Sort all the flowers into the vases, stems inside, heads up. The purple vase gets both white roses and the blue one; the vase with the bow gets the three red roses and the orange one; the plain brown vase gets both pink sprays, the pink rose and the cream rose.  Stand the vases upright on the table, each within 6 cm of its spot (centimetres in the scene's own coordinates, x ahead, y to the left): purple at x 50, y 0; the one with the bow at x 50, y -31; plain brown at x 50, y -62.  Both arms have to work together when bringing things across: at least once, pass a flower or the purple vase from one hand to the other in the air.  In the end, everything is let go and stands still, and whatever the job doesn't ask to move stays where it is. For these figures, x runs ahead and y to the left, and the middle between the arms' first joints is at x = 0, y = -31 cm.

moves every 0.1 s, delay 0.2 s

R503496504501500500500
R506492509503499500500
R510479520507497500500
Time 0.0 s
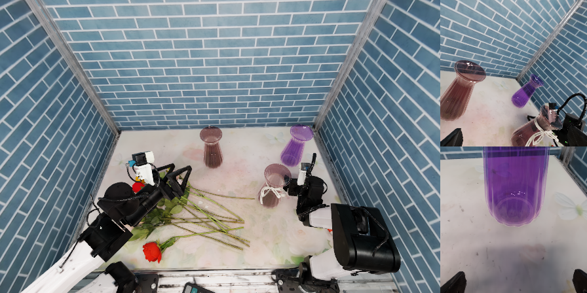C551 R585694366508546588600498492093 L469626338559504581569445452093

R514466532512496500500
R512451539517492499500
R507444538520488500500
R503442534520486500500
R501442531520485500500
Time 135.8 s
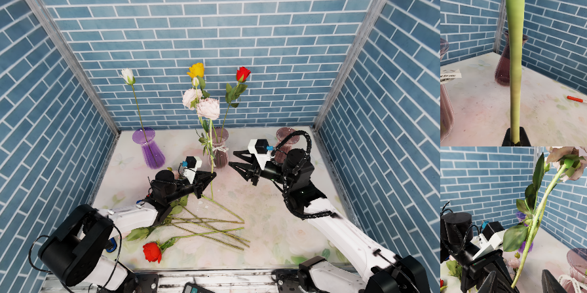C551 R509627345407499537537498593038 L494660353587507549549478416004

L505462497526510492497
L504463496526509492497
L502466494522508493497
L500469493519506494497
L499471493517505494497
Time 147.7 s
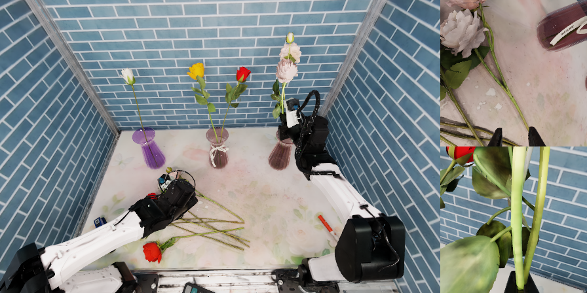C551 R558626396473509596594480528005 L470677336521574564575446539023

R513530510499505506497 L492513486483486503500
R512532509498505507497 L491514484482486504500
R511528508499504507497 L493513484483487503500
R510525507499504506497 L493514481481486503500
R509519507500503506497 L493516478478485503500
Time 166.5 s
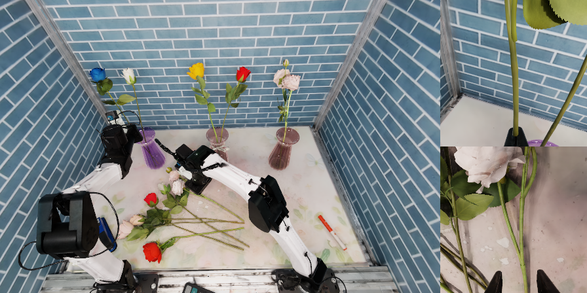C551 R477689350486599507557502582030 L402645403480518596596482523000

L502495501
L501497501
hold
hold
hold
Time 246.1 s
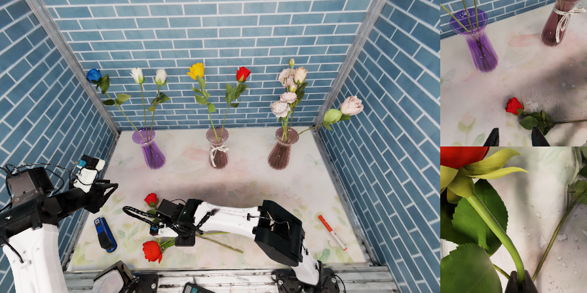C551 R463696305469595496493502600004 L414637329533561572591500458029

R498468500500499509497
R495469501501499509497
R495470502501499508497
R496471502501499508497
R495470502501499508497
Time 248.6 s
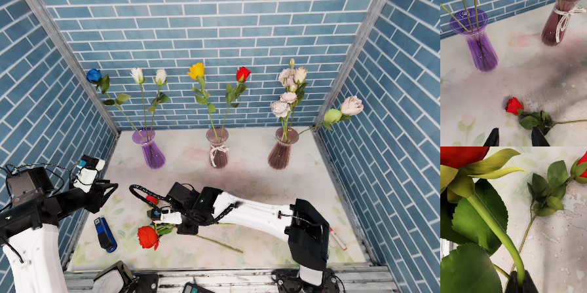C551 R463675311449586502495495600004 L414637329533561572591500458029

R506437538519505520497
R505437539520505520497
R505433538520505520497
R504429538521505520497
R503425538521505521497
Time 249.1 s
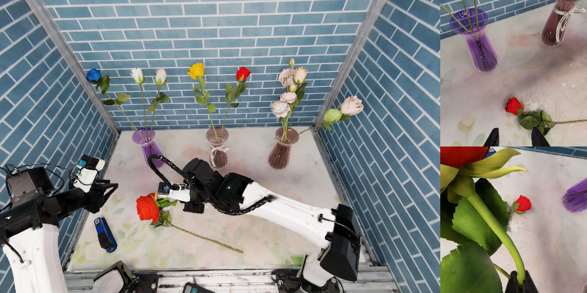C551 R466651325430568521505475597004 L414637329533561572591500458029

R502418539522505522497
R500432528518503518497
R501428527518503518497
R501426528518503518497
R502417533520503520497
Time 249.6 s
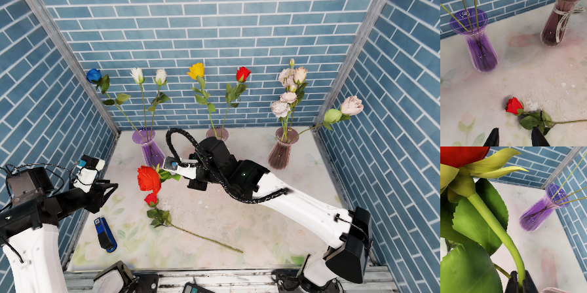C551 R468633338422551536515460591004 L414637329533561572591500458029

R501417538520504520497
R498426538519503519497
R495443537516503516497
R494455535513502514497
R495464532511502513497
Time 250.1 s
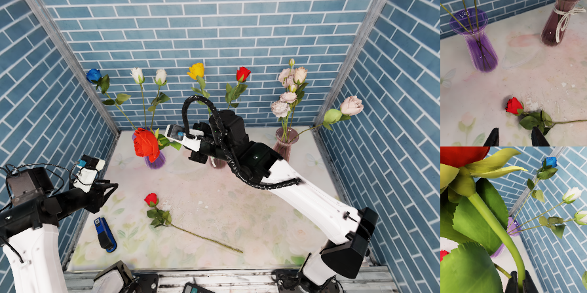C551 R470606352416525548529447580004 L414637329533561572591500458029

R495466530510502514497
R497472529509502514497
R497476530508503515497
R498483529506503515497
R499488529504503516497
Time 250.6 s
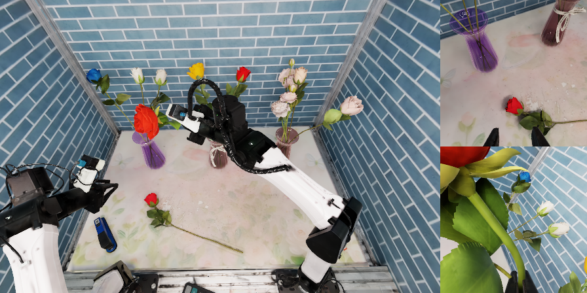C551 R469599364416513552537444574004 L414637329533561572591500458029

R500494526502503515497
R502502525500504515497
R503517526497505514497
R505527528495505514497
R504522524496504512497
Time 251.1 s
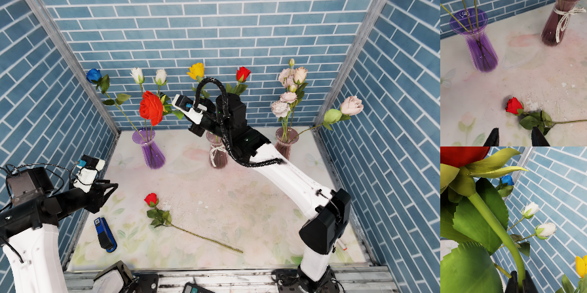C551 R470599374417503556547449572004 L414637329533561572591500458029

R506521524496505512497
R508520523496505513497
R509519521496505513497
R511524524495506512497
R513527526494507512497
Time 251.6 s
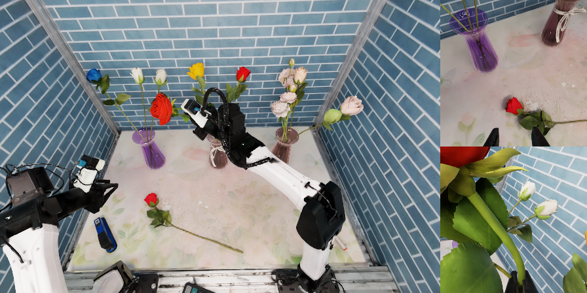C551 R472612383420502559554460574004 L414637329533561572591500458029

R512524523494506512497
R515526524493507512497
R516527525493507512497
R515524524493507511497
R515524523493507510497
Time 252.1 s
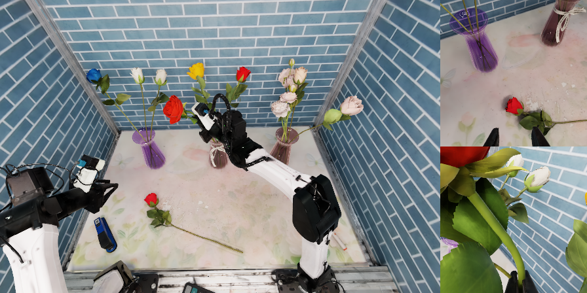C551 R476624391423503564561473575004 L414637329533561572591500458029

R514522520494507509497
R513519518495506509497
R511517516496506508497
R509514514497505507497
R508512512498505506497
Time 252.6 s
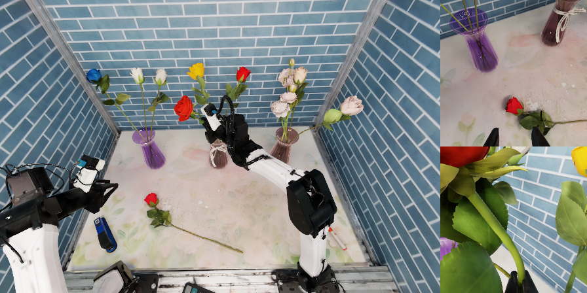C551 R481634398427506568567485573004 L414637329533561572591500458029

R507509510499505506497
R507509510499504506497
R507509509499504505497
R507510509499504505497
R506510509500504505497
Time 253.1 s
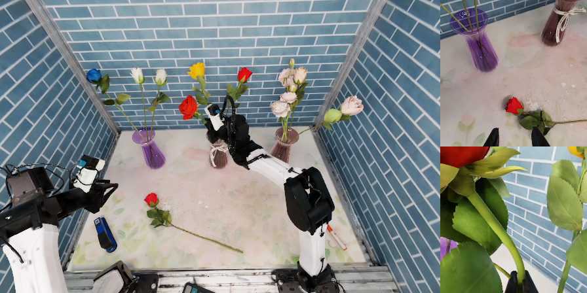C551 R483638401428507569569491572004 L414637329533561572591500458029

R505508508500504504497
R504506506501503504497
R503504505502503503497
R503502504502503503497
R503502504502503503497
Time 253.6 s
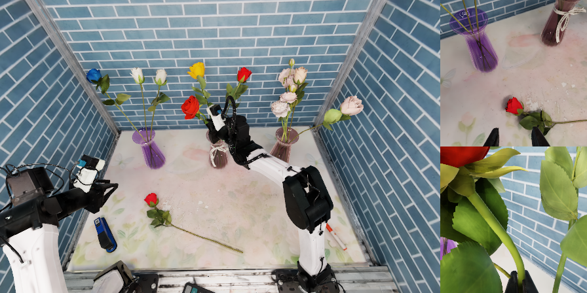C551 R484640402429508570570494571004 L414637329533561572591500458029

R503502504502503503497
R503502504502503503497
R502500504502502502497
R502497502502502502497
R501495501
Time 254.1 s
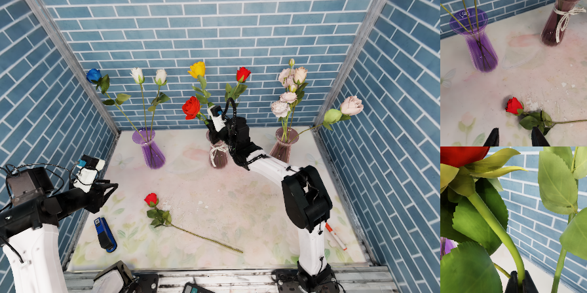C551 R485642403430507571571495570004 L414637329533561572591500458029

R501495500
R500496500
hold
hold
hold
